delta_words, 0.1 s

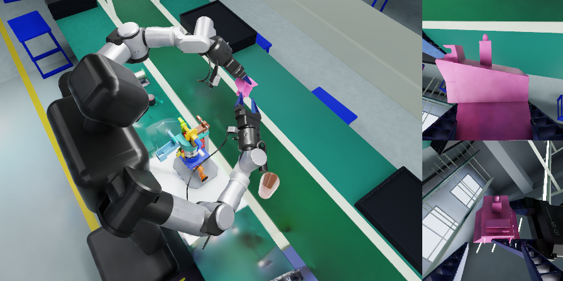R 146 865 758, -3 -9 100, -76 -64 -8, 66. L 147 846 839, 60 80 -3, -36 31 88, 67. Camera 1228, 0 84 53, 100 0 0

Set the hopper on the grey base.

R right 0 tipaway 0 open 1 L right 3 up 1 near 3 cw 1 close 15
